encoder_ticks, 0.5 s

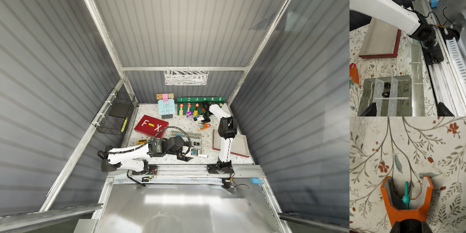R joints 8 121 103 -71 -6 -91, 402 -224 77, -2 11 -99, 99 17 0, 20. L joints -80 66 66 -35 4 26, 51 -50 271, 7 -81 -58, -94 15 -32, 62. Camera -147 49 897, 61 1 -79, -1 -100 -2
2144,3428,3220,1235,1979,1015,20,1137,2805,2798,1654,2094,2345,62

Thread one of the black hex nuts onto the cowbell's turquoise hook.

2146,3420,3180,1267,1985,1017,0,1137,2805,2798,1654,2094,2345,62
